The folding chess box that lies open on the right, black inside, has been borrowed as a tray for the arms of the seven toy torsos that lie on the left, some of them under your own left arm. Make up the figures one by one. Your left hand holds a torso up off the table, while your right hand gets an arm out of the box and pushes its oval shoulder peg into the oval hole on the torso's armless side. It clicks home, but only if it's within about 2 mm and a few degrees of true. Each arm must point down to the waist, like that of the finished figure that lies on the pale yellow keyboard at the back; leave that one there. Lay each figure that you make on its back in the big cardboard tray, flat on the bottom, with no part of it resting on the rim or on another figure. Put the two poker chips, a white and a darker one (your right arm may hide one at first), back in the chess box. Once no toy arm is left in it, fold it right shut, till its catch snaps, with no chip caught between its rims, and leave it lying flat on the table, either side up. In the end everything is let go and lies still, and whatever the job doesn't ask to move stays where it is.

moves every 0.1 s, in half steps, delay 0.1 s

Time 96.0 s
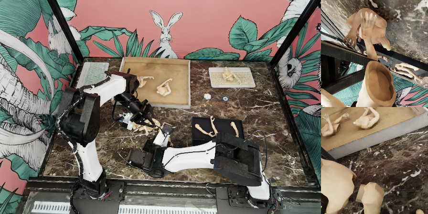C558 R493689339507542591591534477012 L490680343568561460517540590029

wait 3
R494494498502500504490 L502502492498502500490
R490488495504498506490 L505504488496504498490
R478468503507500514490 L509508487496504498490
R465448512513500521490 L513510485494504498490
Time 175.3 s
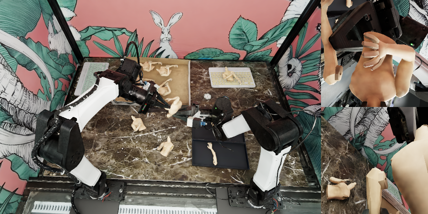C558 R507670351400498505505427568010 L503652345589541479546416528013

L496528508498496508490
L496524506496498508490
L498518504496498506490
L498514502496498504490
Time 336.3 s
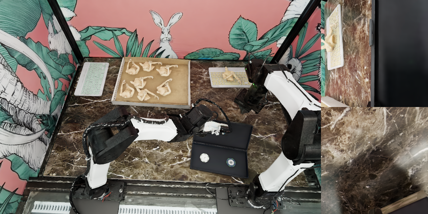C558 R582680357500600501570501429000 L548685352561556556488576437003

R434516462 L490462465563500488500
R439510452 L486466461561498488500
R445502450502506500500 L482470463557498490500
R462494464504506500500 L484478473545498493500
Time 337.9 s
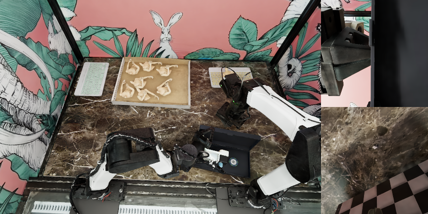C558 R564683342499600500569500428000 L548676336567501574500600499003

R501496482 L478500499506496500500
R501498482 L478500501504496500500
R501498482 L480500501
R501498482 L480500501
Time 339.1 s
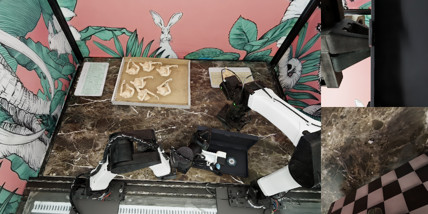C558 R563682340499600500569500428000 L545676335566498575500600503003

hold
R500500498 L500500502500500500538
R498500494 L500500502500500500538
R495500480 L496498470490502501522
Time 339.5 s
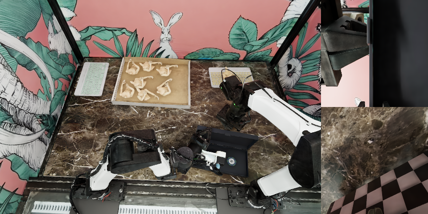C558 R563683340500600500569500428000 L545676336565498576499600503029

R494498464 L494496435482504501500
R494496466 L494490437482504499500
R494494462 L498488444474504494500
R493496457 L495500460466500496500
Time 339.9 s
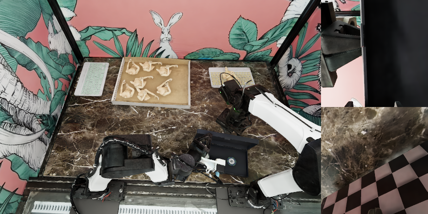C558 R562682335500600500570500428000 L544677327566505575495600498040

R491502449 L490518463458498501500
R491504449 L493526457452498501500
R493508455 L497536456452500503500
R494512464 L498538464454500503500
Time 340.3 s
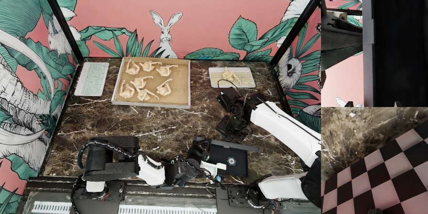C558 R561683327500600500571500429000 L542679322565519574492598481040

R496512472 L502528472460500499500
R497506486 L507510480470500494500
R496502494 L515494481475502490500
R496500496 L521486481477504489500
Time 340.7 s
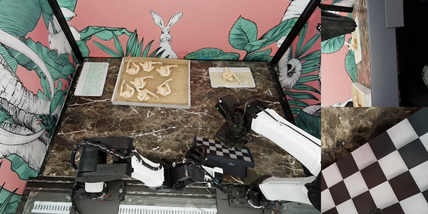C558 R560684321500600498570499429000 L539687319561535571486593466040

R496502494 L521484481477504487500
R496502494 L521486481477504487500
R496502494 L521486481477504487500
R496502494 L523484481477502487500
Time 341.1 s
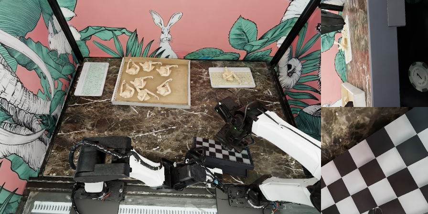C558 R560685319500600499570499428000 L538690317560542568485590458040

R496502498 L523476483483502485500
R498500502 L525470488487502485500
R498500506 L525466488489504483500
R498500506 L527464490491504483500
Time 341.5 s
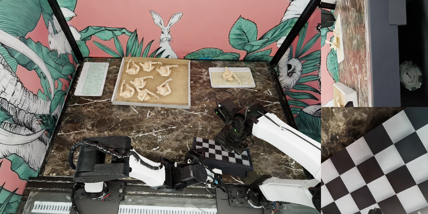C558 R560685318500600499569499428000 L538692317559546566484587453040

R498500506 L527462490493504484500
R498500506 L527462490493504484500
R498500506 L525464492493504484500
R500500506 L520474493495504486500
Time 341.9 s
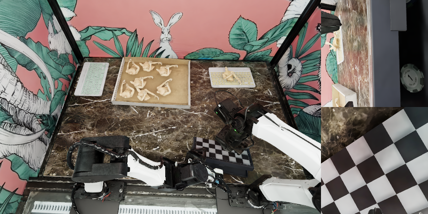C558 R560685318500600499569499428000 L539690316561546565486587452040

R500500504 L510488495497502492500
L506498496
L504498498
L504498500
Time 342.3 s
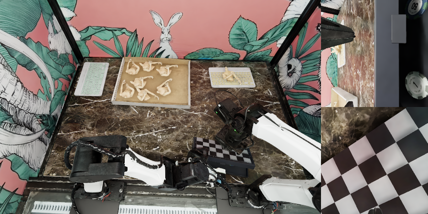C558 R559685319500600500569500428000 L541688315563545563489586450040

hold
hold
hold
hold
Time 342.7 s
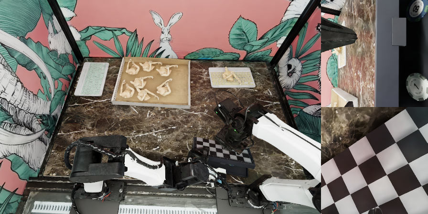C558 R559685319500600500569500428000 L541688315564544563490586450040

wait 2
L498504502
L498504500
R500500496 L498522496488500505500
R499500492 L497538490473500508500
R497500490 L495552490465500510500
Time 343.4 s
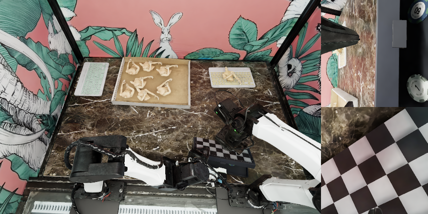C558 R559685319500600500569500428000 L542687315564544563491585448040

R497500488 L491566487463502514500
R499502488 L481568479473500514500
R501504488 L478564471483500515500
R501506488 L469550454485500515500
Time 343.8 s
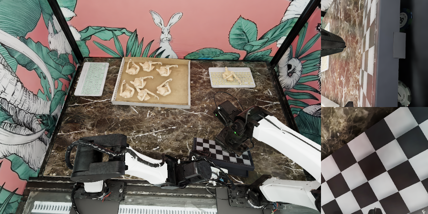C558 R559685317499600501570501428000 L543692312565553554491577437040

R499506490 L463536446485500515500
R498506494 L457528449485498515500
R498504496 L450512473485496515500
L446502493487494513500
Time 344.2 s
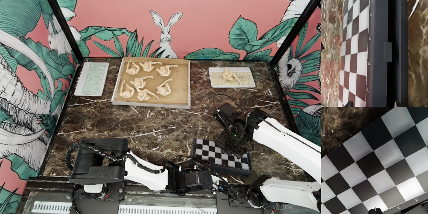C558 R559686315500600500570500428000 L542694304565558549488572432040

R498502498 L446500503487496513500
L448510501489498515500
R498502500 L446522503489500519500
R498502500 L446526503491500521500
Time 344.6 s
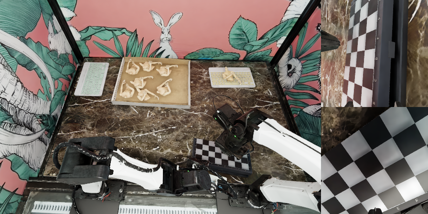C558 R559686315500600500569500428000 L540689302566559546490568427040

L446526505491500521500
R498504500 L446524503491500519500
R500502500 L450524503493500518500
L456528503495500518500
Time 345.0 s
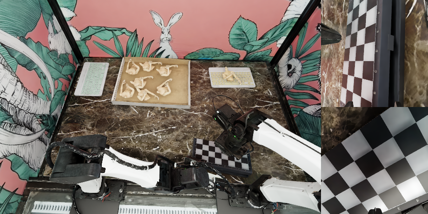C558 R559687315500600500569500428000 L537688303565562544488565425040

L460532503497500516500
L464532504499498516500
L464532504499498516500
L466528506499498514500
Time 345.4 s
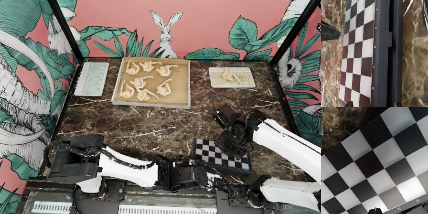C558 R559687315500600500569500428000 L536688302564564543487564424040

L470524504499498512500
L480514503499500508500
L492504501
hold
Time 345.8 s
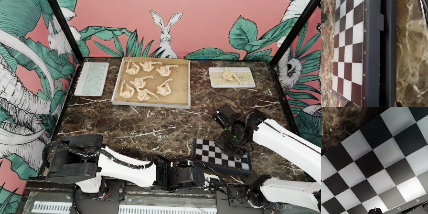C558 R559687315500600500569500428000 L532692303560568543484562424040

hold
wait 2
R497510486
R494518474
R492524463
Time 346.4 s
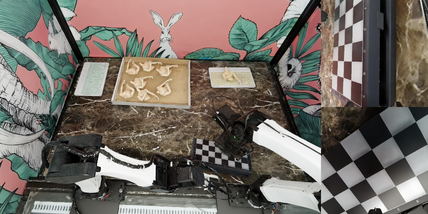C558 R559688314500600500570500428000 L532692303560568543484562423040

R490524463
R491528479
R495530492
R496526504
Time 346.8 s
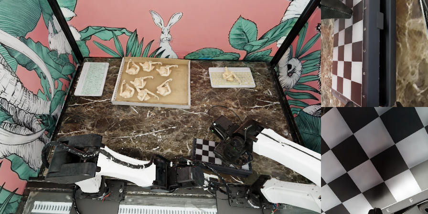C558 R558692308501600499570499429000 L531692303560568543484562423040

R494524506
R494520506
R496522504
R496522502
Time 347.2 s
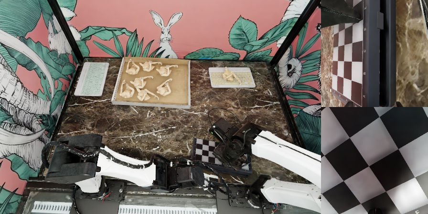C558 R558695308500600500569501428000 L531692303560568543484562424040

R498526502
R498528502
R498524502
R498518502
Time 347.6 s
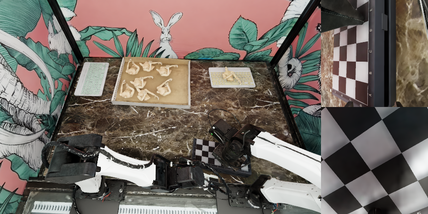C558 R558697308499600501569501428000 L531692303560568543484562424040

R498510502
R498506502
R498504500
hold
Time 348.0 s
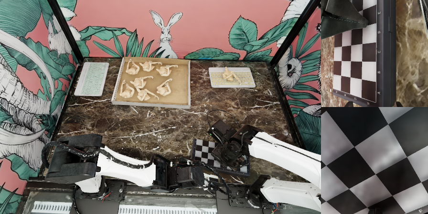C558 R557699308499600501569501428000 L531692303560568543484562424040

hold
hold
hold
R500474498500498500490 L488482495
R500450498 L475464490
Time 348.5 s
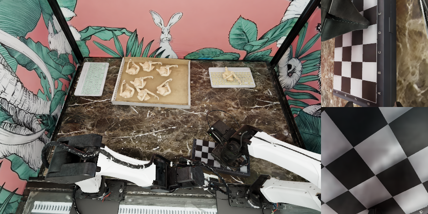C558 R557699308500600500569500428000 L532691303560568543484562424040

R500426506506500506540 L463448484
R499410516511500511540 L455446483
R505410516513500513540 L449456481499498508500
R509412515511498511521 L447462483501496510500
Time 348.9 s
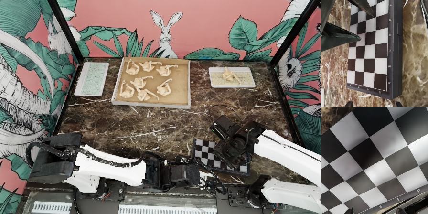C558 R556690310496600505569507428043 L528682301564565542486563423040

R509416513511496511514 L447460485501496510500
R505414512513496511500 L451452485501494508500
R504438506507494508500 L466462492501494508500
R504462500504494506500 L482476499502494506500
